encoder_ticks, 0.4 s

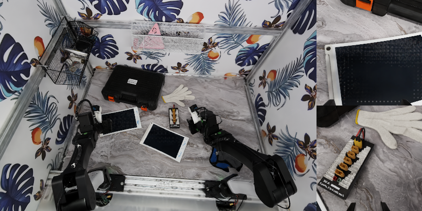R joints 27 79 37 3 -2 -4, 336 -127 113, 67 38 -64, 51 -86 2, 25. L joints 16 63 29 -13 15 3, 295 351 98, 69 -5 -72, 8 -99 14, 70. Camera -90 38 944, 52 2 -85, 6 -100 1
2360,2943,2470,2078,2026,2005,25,2234,2769,2376,1895,2216,2085,70

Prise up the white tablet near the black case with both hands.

2446,3032,2551,2079,2058,2031,20,2286,2798,2444,1765,2269,2146,68
